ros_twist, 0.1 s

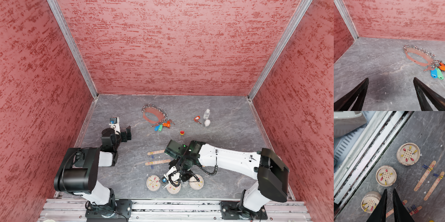R 116 7 97, -15 27 -95, 78 62 5, 12. L 388 308 98, 93 -2 -37, 0 -100 7, 92. Camera -124 56 882, 63 -1 -77, 1 -100 1

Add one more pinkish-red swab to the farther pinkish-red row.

right_twist: {linear: {x: -0.053, y: 0.031, z: -0.016}, angular: {x: 0.09, y: 0.07, z: 0.47}}
right_gripper: {position: 0.013}
left_twist: {linear: {x: 0.000, y: 0.000, z: 0.000}, angular: {x: 0.00, y: 0.00, z: 0.00}}
left_gripper: {position: 0.092}
